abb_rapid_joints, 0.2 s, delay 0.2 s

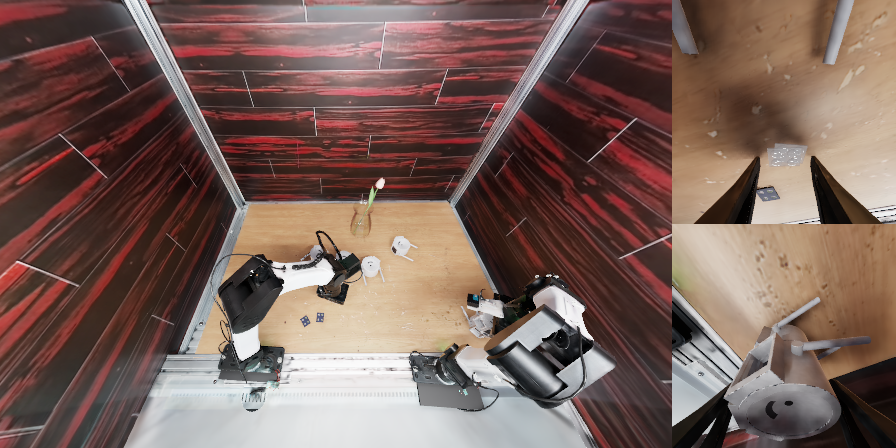R joints -53 81 51 -60 0 -117, 134 -477 78, 0 -1 -100, 90 -43 0, 94. L joints -51 107 66 -48 0 -35, 206 55 20, 0 -1 -100, -28 -96 1, 52. Camera -58 26 795, 63 4 -78, 5 -100 -1
T_ROB_R: MoveAbsJ [-53.2,80.8,51.0,-60.2,-0.1,-117.5], vmax, fine, tool0;
T_ROB_R: g_MoveTo 93.5;
T_ROB_L: MoveAbsJ [-50.5,107.3,66.2,-48.4,0.1,-34.6], vmax, fine, tool0;
T_ROB_L: g_MoveTo 52.2;

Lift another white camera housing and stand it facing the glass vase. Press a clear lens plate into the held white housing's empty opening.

T_ROB_R: MoveAbsJ [-53.0,81.3,50.3,-59.1,-0.5,-117.8], vmax, fine, tool0;
T_ROB_R: g_MoveTo 94.0;
T_ROB_L: MoveAbsJ [-50.5,108.0,66.1,-48.3,0.2,-34.8], vmax, fine, tool0;
T_ROB_L: g_MoveTo 51.9;
